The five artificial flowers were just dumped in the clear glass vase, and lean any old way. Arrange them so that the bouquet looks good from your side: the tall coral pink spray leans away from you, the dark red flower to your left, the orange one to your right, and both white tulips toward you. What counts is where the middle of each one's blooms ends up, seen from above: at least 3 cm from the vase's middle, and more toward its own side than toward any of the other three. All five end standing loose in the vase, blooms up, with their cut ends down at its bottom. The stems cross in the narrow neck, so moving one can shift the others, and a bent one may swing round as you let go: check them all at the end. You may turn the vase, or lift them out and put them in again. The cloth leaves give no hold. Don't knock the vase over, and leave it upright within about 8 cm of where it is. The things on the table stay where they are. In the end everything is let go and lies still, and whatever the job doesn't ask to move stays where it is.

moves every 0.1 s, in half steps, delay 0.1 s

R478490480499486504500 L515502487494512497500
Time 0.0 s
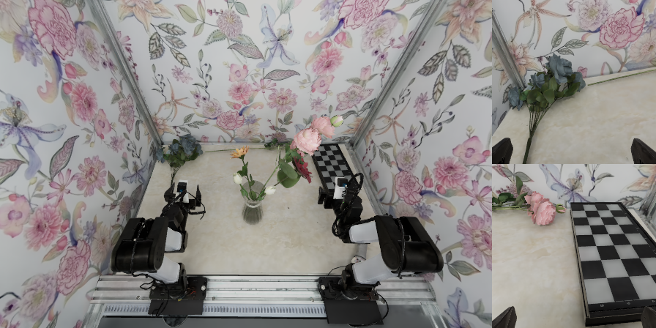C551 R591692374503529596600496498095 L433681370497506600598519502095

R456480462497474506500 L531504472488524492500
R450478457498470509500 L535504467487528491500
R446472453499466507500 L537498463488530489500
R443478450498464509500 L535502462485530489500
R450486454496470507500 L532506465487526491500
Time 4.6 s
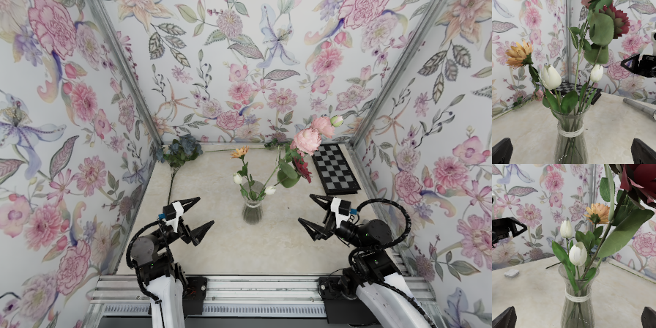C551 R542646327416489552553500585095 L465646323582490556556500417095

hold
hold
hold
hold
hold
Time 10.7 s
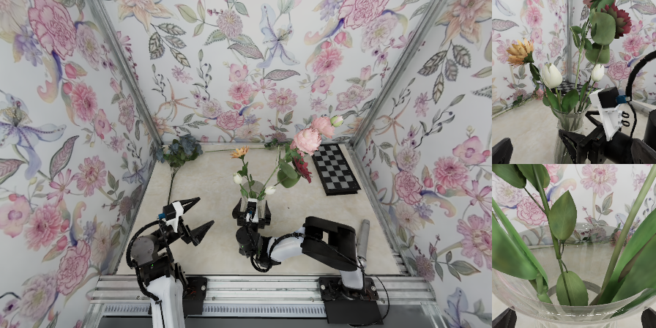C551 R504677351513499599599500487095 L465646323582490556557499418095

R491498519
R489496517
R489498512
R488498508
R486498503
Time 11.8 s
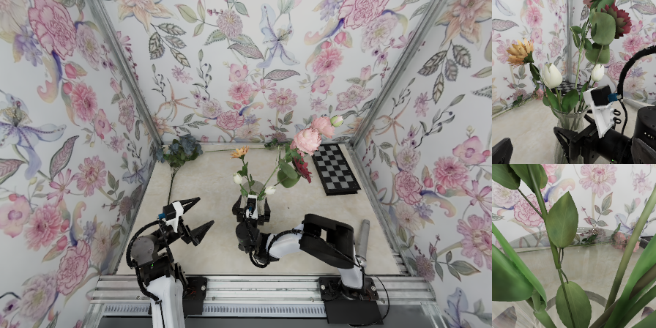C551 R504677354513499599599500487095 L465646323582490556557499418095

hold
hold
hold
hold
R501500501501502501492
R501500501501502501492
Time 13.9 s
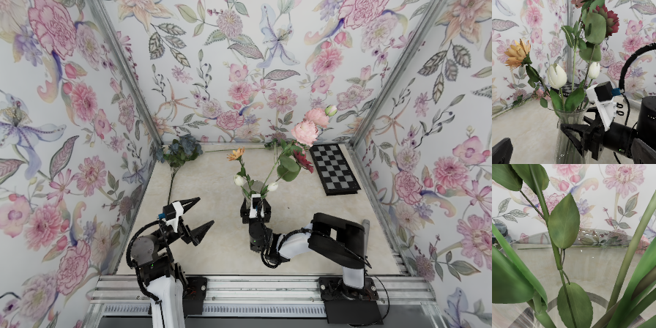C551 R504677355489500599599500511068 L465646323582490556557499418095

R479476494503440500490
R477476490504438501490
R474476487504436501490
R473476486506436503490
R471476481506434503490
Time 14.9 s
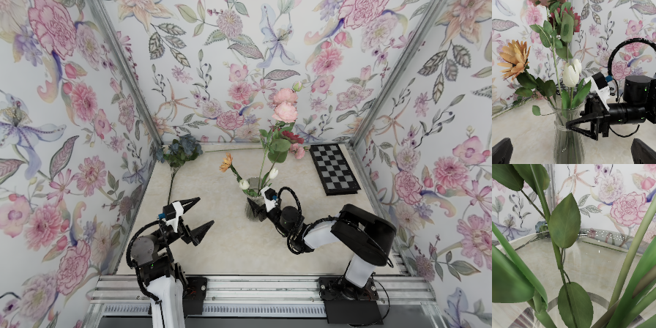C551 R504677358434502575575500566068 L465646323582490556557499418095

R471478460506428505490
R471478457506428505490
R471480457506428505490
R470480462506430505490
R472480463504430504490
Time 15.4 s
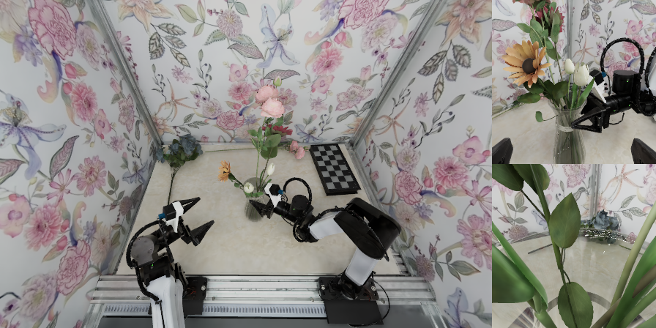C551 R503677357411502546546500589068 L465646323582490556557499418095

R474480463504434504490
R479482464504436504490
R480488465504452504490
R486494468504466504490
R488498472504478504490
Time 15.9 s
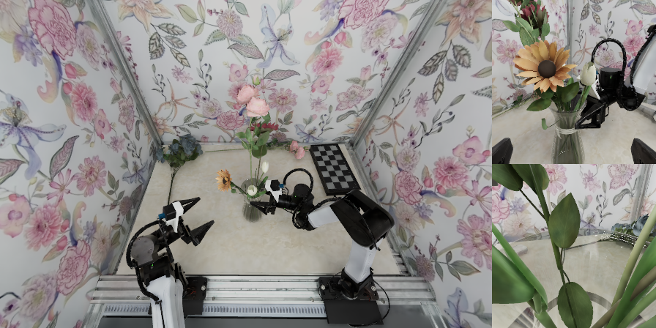C551 R502677355402501521521500598068 L465646323582490556557499418095

R491504478503484503490
R492510482501488501490
R494512486500490500490
R492512488500492500490
R494512489499492499490
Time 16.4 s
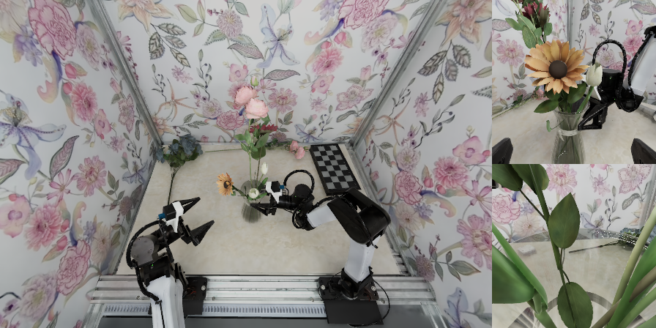C551 R501677353401498516516499599068 L465646323582490556557499418095

R494512492499494499490
R494512492497494497490
R494514492497494497490
R495512493
R495512493
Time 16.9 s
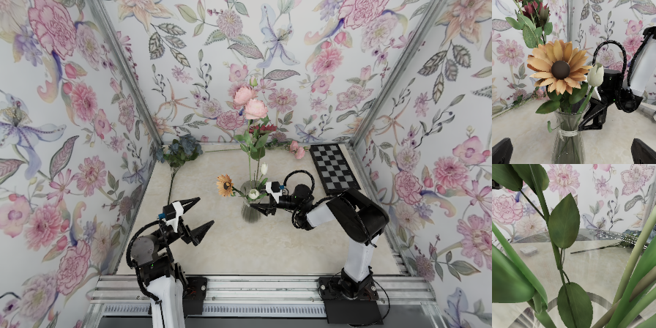C551 R501677353401498514514498599068 L465646323582490556557499418095

R497512494
R497512494
R498512496
R498512496
R498512496
R498512496
R498512496
R498512496
R498512496
R498512496
R498512496
R498512496497500497528
R498512496497500497528
R500504497497500500519
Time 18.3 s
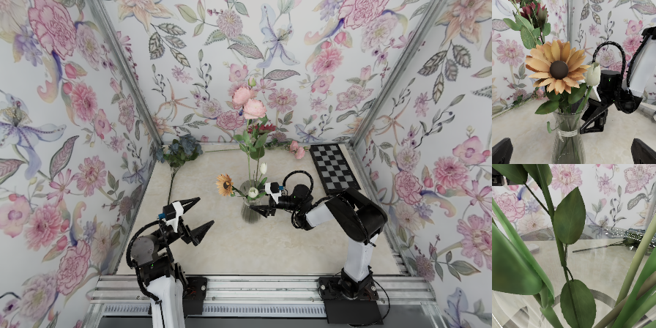C551 R500680352401500512512500599085 L465646323582490556557499418095

R506474508505504507500
R508466512507506507500
R506466511509506508500
R530460500509502508500
R555456491509498508500
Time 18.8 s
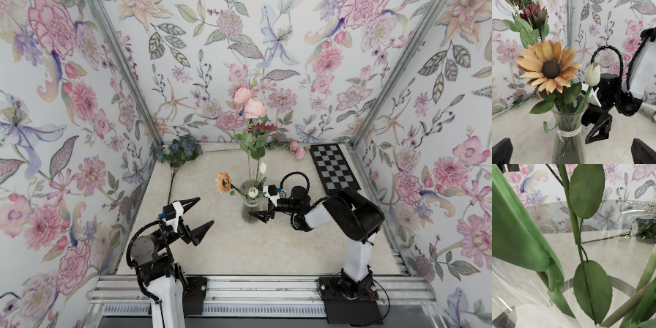C551 R500682351401502511511502599095 L465646323582490556557499418095

R576464491506500505500
R582476491
R583488487496508499500
R584494482491514495500
R557492485493512496500
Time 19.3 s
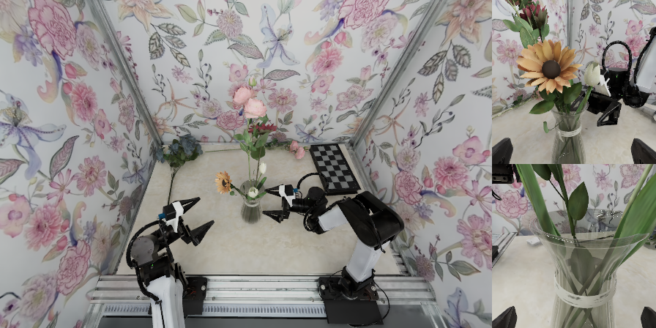C551 R517678349401501517517501599095 L465646323582490556557499418095

R553488481491514495500
R558490475486518492500
R553494478486518492500
R551484477488520492500
R551492474484522491500
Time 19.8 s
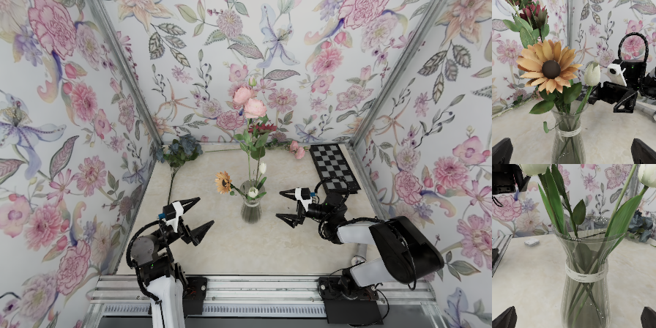C551 R526672343403502525525502597095 L465646323582490556557499418095

R558488466483526489500
R557482465484526491500
R551488468480526490500
R548500468475526488500
R547500467473526488500
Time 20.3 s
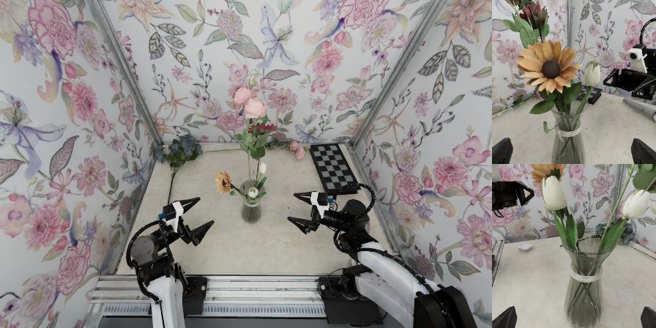C551 R536660334407502537537500593095 L465646323582490556557499418095

R545492466475526488500
R542456463488526492500
R539430457500524497500
R527452473498518496500
R518484492493514496500
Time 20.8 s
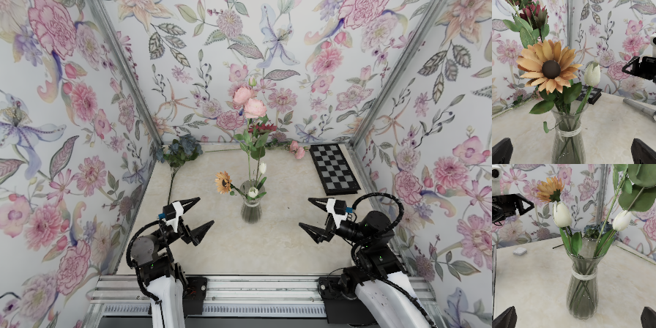C551 R543649324412502548548497588095 L465646323582490556557499418095

R512512508487510496500
R510514509490508496500
R509504508494506497500
R507500507497506497500
R503494506
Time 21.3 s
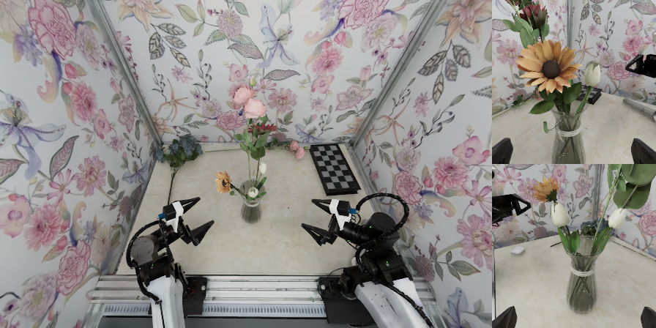C551 R545649324414506551551501586095 L465646323582490556557499418095

R502492504
R500494503
hold
hold
hold
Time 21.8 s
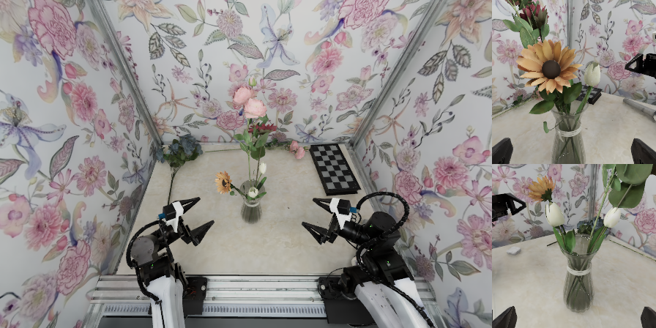C551 R545649325415507553553500585095 L465646323582490556557499418095

hold
R499500504504514498492
R499500510506530497492
R489496500508532497484
R489494500510534498484
R490496505508536500484
R495494509510538501484
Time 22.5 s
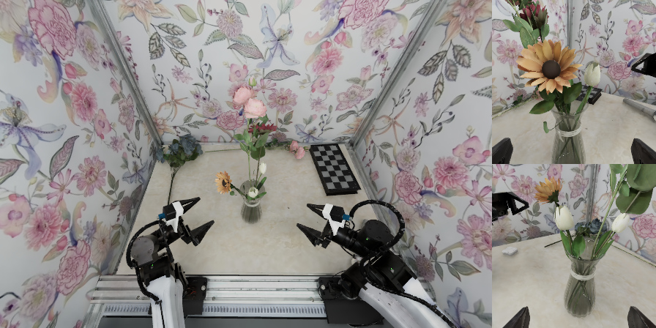C551 R539648320417506556556494583072 L465646323582490556557499418095

R492488509511540502484
R489482512513540507484
R475480512513542507484
R468476511516544506484
R455478508516542504484
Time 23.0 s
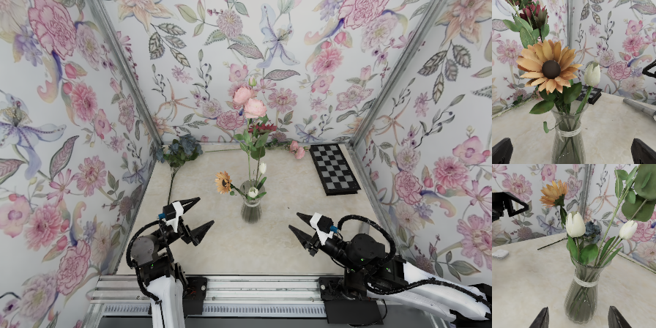C551 R529647315424506565564486576039 L465646323582490556557499418095

R451476506519542503488
R466470510514538508494
R462460511516536509500
R454458512516534506500
R458460507514528508500
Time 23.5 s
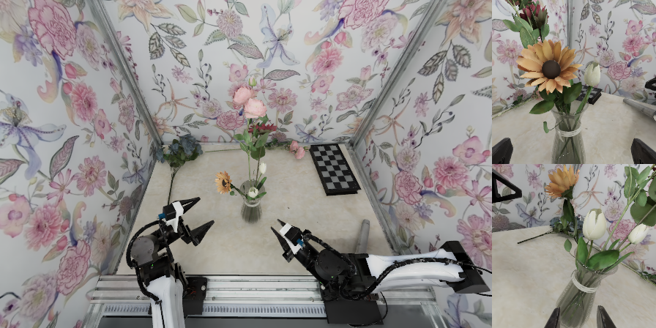C551 R517650315436506577573472563028 L465646323582490556557499418095

R449472511514528499500
R445478515515530495500
R458470516513524501500
R454476520513526498500
R453478527514528494500
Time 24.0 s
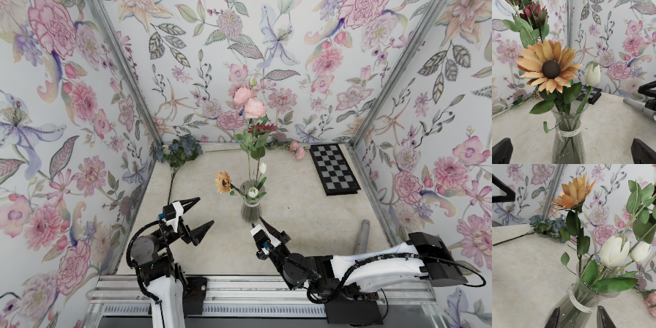C551 R504650317449504586578459548028 L465646323582490556557499418095

R461478521511522497500
R460486531510522493500
R462486544510526493500
R468484538507522495500
R468494547507514495500
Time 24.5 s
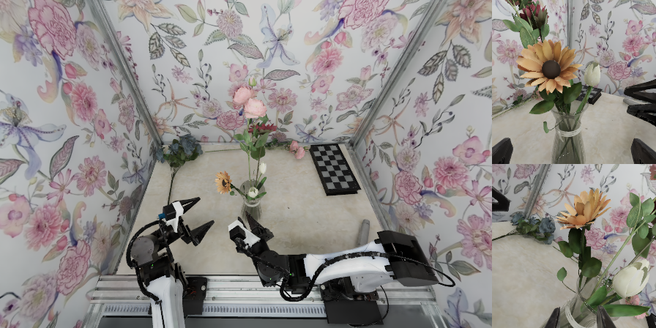C551 R493648322461501592579449534028 L465646323582490556557499418095

R473496556504510498500
R475494551503508503500
R474496558
R478496559
R483494557
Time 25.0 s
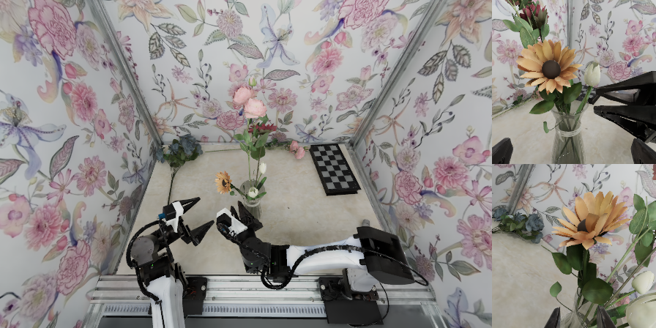C551 R488648332469501595580445526028 L465646323582490556557499418095

R484496553502498504500
R482498543
R481498542500496506500
R486498536500496506500
R487496529500496506500
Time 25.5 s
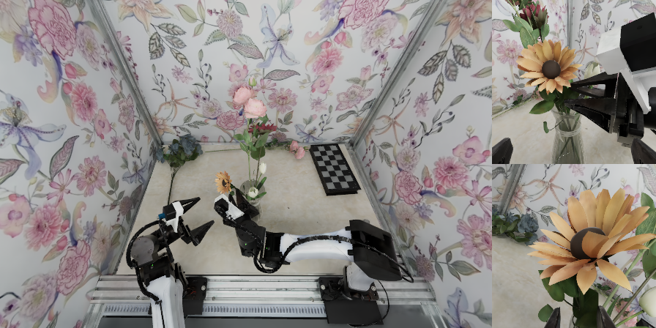C551 R486648343471500596580445524028 L465646323582490556557499418095

R488498525500496506500
R487498523
R488500522
R491500522
R491500522
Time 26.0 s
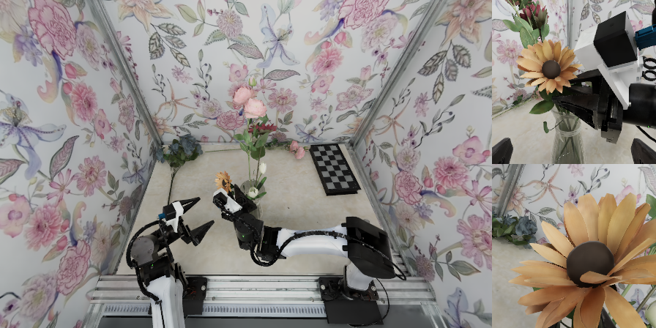C551 R485648347471500596580446525028 L465646323582490556557499418095

R492500520
R492500514
R493502507
R493502505
R496502504
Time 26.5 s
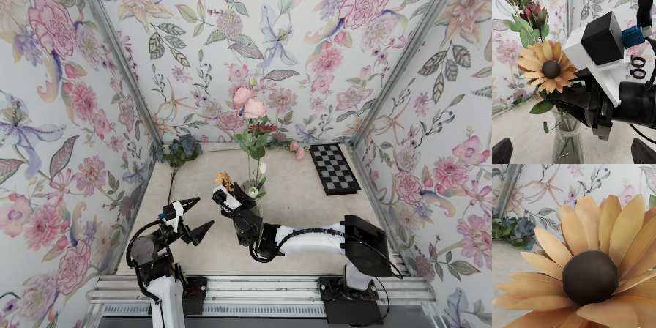C551 R484648349471500596580446525028 L465646323582490556557499418095

R496500504
R496500504
R496500504
R497500503
hold
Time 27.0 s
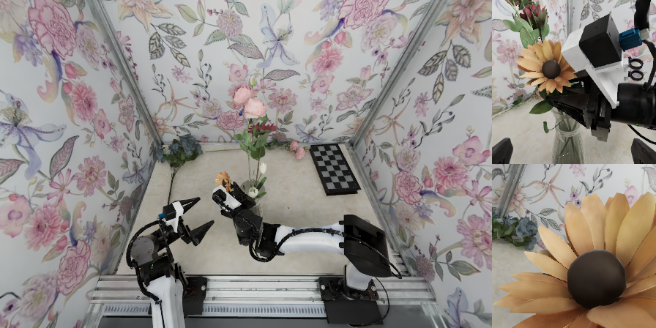C551 R484649350470500595580446526028 L465646323582490556557499418095

R500496500
R500496500
hold
hold
hold
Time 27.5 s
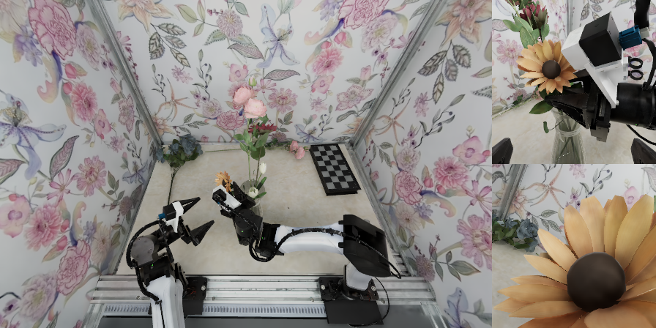C551 R483648350469500595581447526028 L465646323582490556557499418095

hold
R501500501500502500495
R501500501500502500495
R501500501500502500493
R501502501500500500493
R500502500501500499493
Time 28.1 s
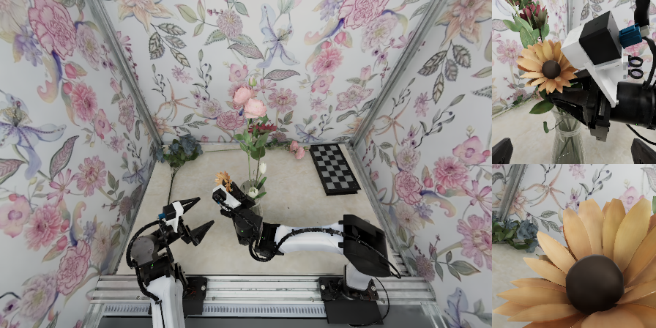C551 R483648350469500595581448526018 L465646323582490556557499418095

R500502500500500500493
R501502499500500497494
R501502499500500497495
R501502499500500497495
R500504497500500497495
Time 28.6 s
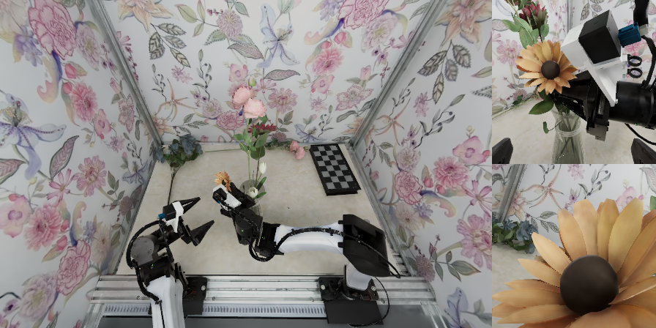C551 R483648350470499595582448525005 L465646323582490556557499418095

R500504497
R500504497
R500504497
R500504497
R493484493498500493506
R487464488497502489500
R480434484497502489500
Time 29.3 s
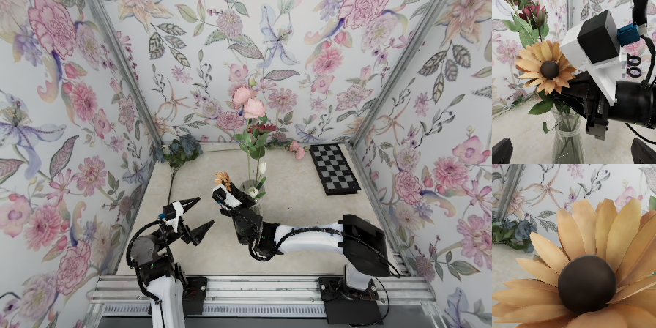C551 R483647350470501596580446525004 L465646323582490556557499418095

R475408477
R473394473
R473392473
R479386475500498506500
R485388478499498510500
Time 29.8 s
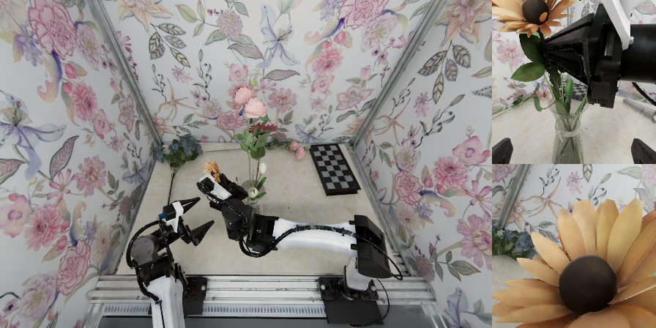C551 R477628347470500595580445525004 L465646323582490556557499418095

R491432486497498506500
R497472492
R497508497
R497514497
R497508497
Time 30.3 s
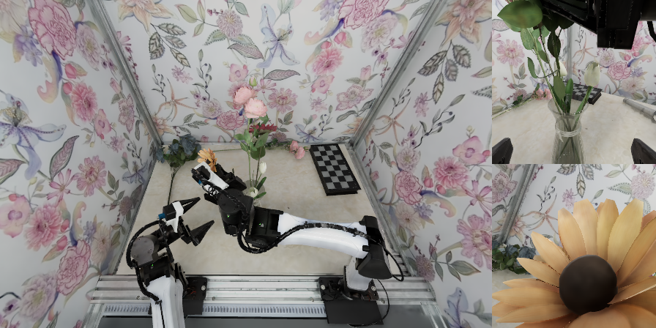C551 R476616345469500595581448527004 L465646323582490556557499418095

R497504497
R497502497
hold
hold
hold
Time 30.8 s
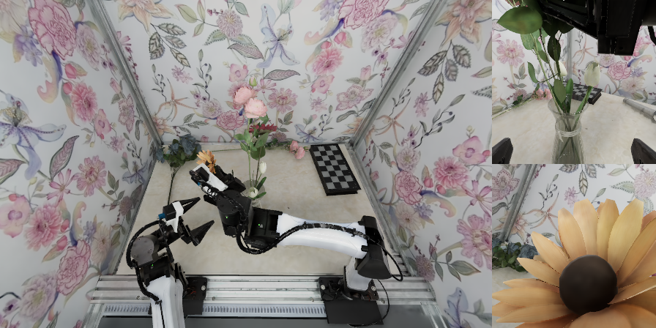C551 R475617345468501595581448527004 L465646323582490556557499418095

R503496500
R500496500
R500496500
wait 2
R500496500
R513478501492488506500
R524460503483476509500
R546438509478470518500
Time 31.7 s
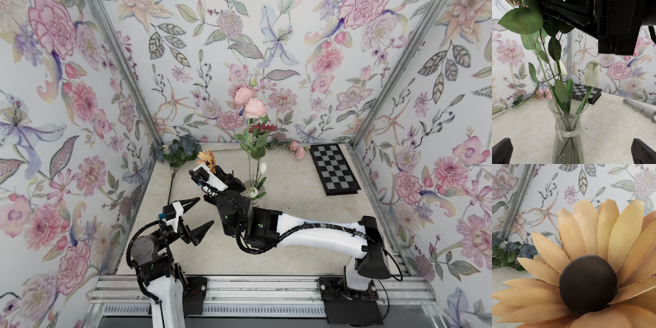C551 R475618345468502595580447529004 L465646323582490556557499418095

R567412513476466532500
R581410515477464536500
R581424515480464536500
R573450513480462533500
R563476509481460529500
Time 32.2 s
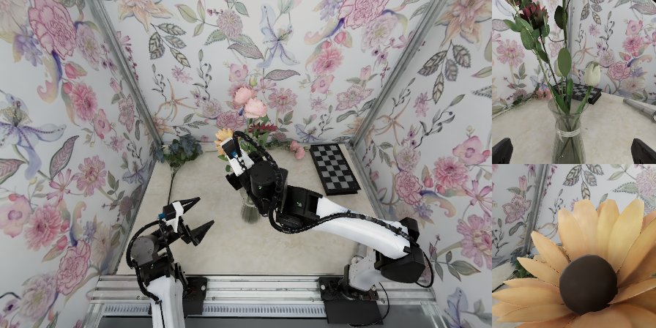C551 R490600349450503587583471548004 L465646323582490556557499418095

R558500507483458525500
R558504505486458527500
R562502500489458530500
R562494495493456534500
R562490492497456538500
